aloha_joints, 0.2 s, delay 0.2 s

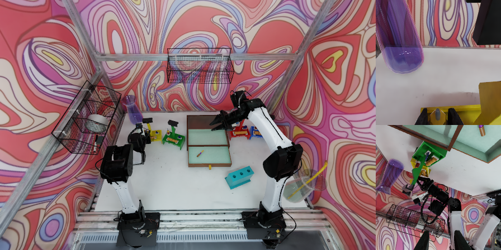R joints 17 113 118 -74 -46 95, 383 -69 261, 5 76 -65, -93 -20 -31, 26. L joints 5 110 41 54 2 1, 488 346 89, 96 7 -27, 8 -100 0, 19. Camera -122 58 885, 64 0 -77, -1 -100 -1
[0.079, 1.924, 0.717, 0.939, 0.032, 0.016, 0.21, 0.288, 1.980, 2.058, -1.284, -0.794, 1.657, 0.28]

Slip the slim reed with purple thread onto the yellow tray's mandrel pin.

[0.079, 1.912, 0.713, 0.940, 0.032, 0.015, 0.34, 0.288, 1.980, 2.058, -1.284, -0.794, 1.657, 0.29]
